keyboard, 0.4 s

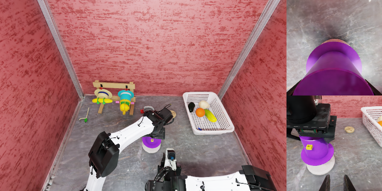R 126 718 278, 2 31 95, 100 -1 -2, 16. L 65 754 416, 1 95 30, 99 2 -10, 76. Camera 888, 1 72 69, 100 -2 0

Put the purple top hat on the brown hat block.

R> x1 L> f11 x12
